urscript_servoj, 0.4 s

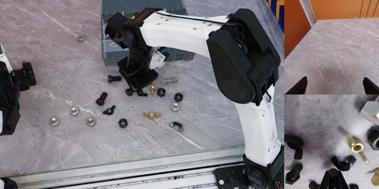R joints 40 121 92 -59 -7 95, 299 -29 32, -5 11 -99, -82 -57 -3, 15. L joints -3 91 22 46 -17 0, 385 332 78, 89 25 -37, 22 -97 -13, 95. Camera -101 6 706, 48 -7 -87, -14 -99 0
servoj([0.6997, 2.1136, 1.6083, -1.0213, -0.1226, 1.6578]) # right
rq_move(214) # right
servoj([-0.0540, 1.5868, 0.3885, 0.8056, -0.3046, 0.0085]) # left
rq_move(0) # left

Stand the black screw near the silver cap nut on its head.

servoj([0.6951, 1.8104, 1.3357, -0.8318, 0.1220, 1.4553]) # right
rq_move(226) # right
